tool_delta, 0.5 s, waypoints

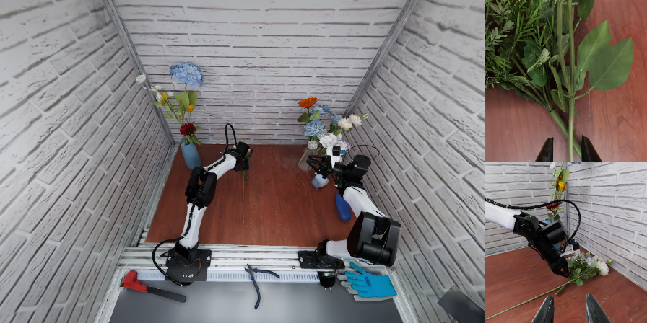R 312 584 481, -88 0 47, 47 2 88, 22. L 6 831 620, 16 89 43, 99 -15 -6, 21. Camera 894, 1 78 63, 100 -1 0

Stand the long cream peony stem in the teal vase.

R500500500500500500499 L509503547499502500501
